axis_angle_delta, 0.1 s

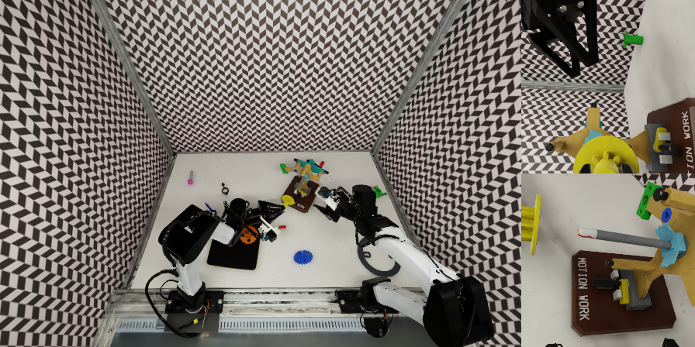R 319 -163 168, 66 57 -49, 75 -56 35, 56. L 294 -12 141, 28 -96 -6, -11 3 -99, 17. Camera -120 56 881, 63 1 -78, 0 -100 -2

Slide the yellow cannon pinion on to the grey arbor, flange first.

right position: 0.0 0.0 0.0; gripper: 5.6
left position: 0.7 -1.0 0.9; rotation: -0.28 -0.84 -0.47 4.2; gripper: 0.0
